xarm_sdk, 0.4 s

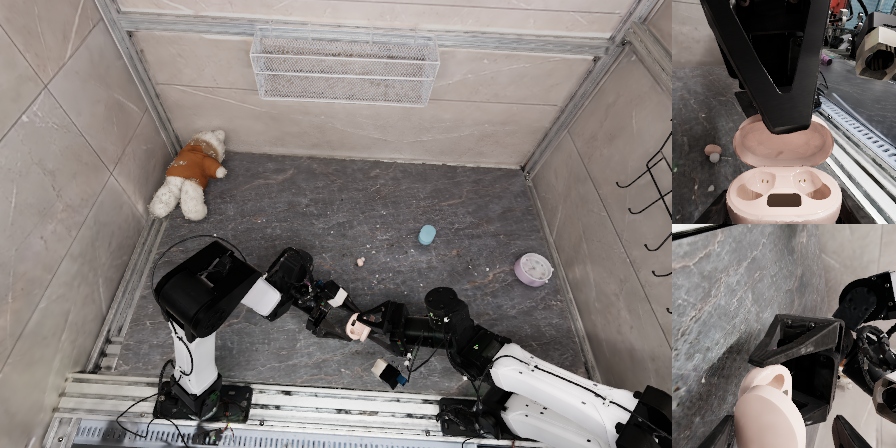R 152 -37 121, 18 88 -45, 25 40 88, 59. L 164 -5 89, -43 -90 -9, -90 42 10, 59. Camera -84 40 869, 55 1 -83, 5 -100 3
right.set_servo_cartesian([152.2, -37.2, 121.0, 116.8, -8.5, 164.4])
right.set_gripper_position(540)
left.set_servo_cartesian([163.6, -4.6, 88.6, 132.7, -82.4, -68.2])
left.set_gripper_position(537)

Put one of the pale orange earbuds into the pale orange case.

right.set_servo_cartesian([151.2, -69.0, 129.9, 118.8, -10.6, 162.2])
right.set_gripper_position(541)
left.set_servo_cartesian([162.8, -5.3, 88.9, 133.1, -82.5, -68.7])
left.set_gripper_position(456)
